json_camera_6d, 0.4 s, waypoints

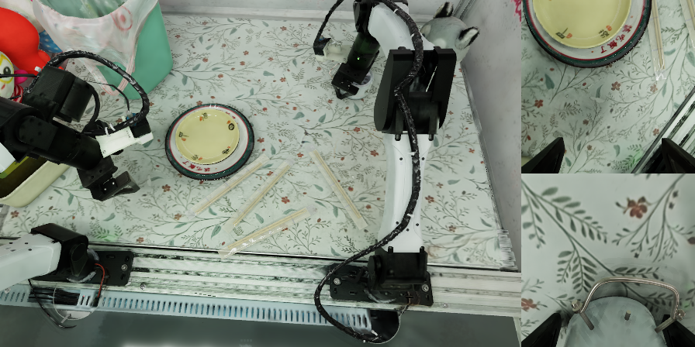R 234 -245 887, -3 31 95, 49 -82 29, 90. L -268 -9 653, 30 26 92, 49 79 -38, 91. Camera 717, -1 -43 -90
{"right": {"position": [0.234, -0.245, 0.887], "rotation": [-0.868, -0.479, 0.127, 0.495, -0.820, 0.288], "gripper": 0.090}, "left": {"position": [-0.268, -0.009, 0.653], "rotation": [0.820, -0.561, -0.112, 0.486, 0.786, -0.383], "gripper": 0.091}}

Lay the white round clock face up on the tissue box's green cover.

{"right": {"position": [0.247, -0.254, 0.865], "rotation": [-0.870, -0.480, 0.108, 0.491, -0.833, 0.254], "gripper": 0.091}, "left": {"position": [-0.267, -0.009, 0.652], "rotation": [0.820, -0.561, -0.113, 0.485, 0.786, -0.383], "gripper": 0.091}}
